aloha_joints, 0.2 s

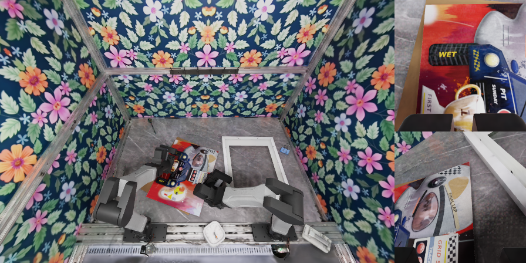R joints 69 102 50 -10 54 86, 238 -2 34, 85 -4 -52, -29 -86 -42, 26. L joints -13 88 39 -2 5 5, 326 219 18, 59 -22 -78, -34 -94 1, 0. Camera -103 47 903, 63 1 -78, 0 -100 -1
[-0.231, 1.541, 0.688, -0.044, 0.081, 0.091, 0.00, 1.196, 1.777, 0.873, -0.175, 0.937, 1.497, 0.35]

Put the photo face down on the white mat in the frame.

[-0.230, 1.553, 0.685, -0.043, 0.069, 0.089, 0.00, 1.193, 1.809, 0.841, -0.173, 0.944, 1.503, 0.34]
